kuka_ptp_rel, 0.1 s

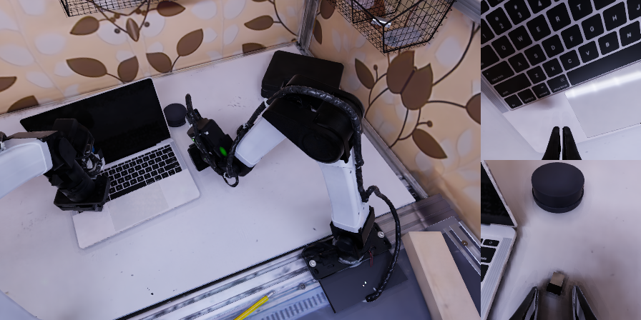R joints 36 115 49 25 18 15, 404 -78 13, 76 17 -63, 22 -98 0, 31. L joints -19 102 67 -54 0 -1, 297 204 50, 2 -1 -100, -32 -95 0, 0. Camera -117 3 715, 52 -20 -83, -36 -93 0

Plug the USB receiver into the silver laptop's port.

R: PTP_REL {A1 0.79, A2 0.46, A3 1.16, A4 -1.64, A5 2.04, A6 2.10}
R: GRIP(30.0)
